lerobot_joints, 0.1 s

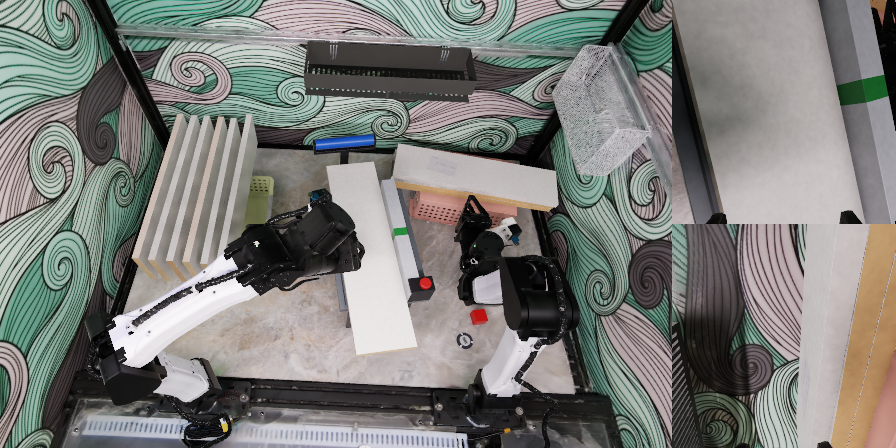R joints 2 110 33 76 5 90, 463 -304 156, 100 -6 -1, -1 0 -100, 29. L joints -55 82 91 -58 -6 -58, 229 5 310, 47 -47 -75, -6 -86 51, 49. Camera -122 28 1000, 51 0 -86, 4 -100 2
{"right_j1.pos": 2.0, "right_j2.pos": 109.7, "right_j3.pos": 32.7, "right_j4.pos": 75.6, "right_j5.pos": 5.4, "right_j6.pos": 90.1, "right_grip.pos": 31, "left_j1.pos": -54.6, "left_j2.pos": 82.3, "left_j3.pos": 91.2, "left_j4.pos": -57.9, "left_j5.pos": -6.5, "left_j6.pos": -57.5, "left_grip.pos": 52}

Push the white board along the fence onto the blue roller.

{"right_j1.pos": 2.0, "right_j2.pos": 109.7, "right_j3.pos": 32.7, "right_j4.pos": 75.6, "right_j5.pos": 5.4, "right_j6.pos": 90.1, "right_grip.pos": 32, "left_j1.pos": -60.6, "left_j2.pos": 85.0, "left_j3.pos": 96.0, "left_j4.pos": -70.7, "left_j5.pos": -9.5, "left_j6.pos": -48.4, "left_grip.pos": 53}
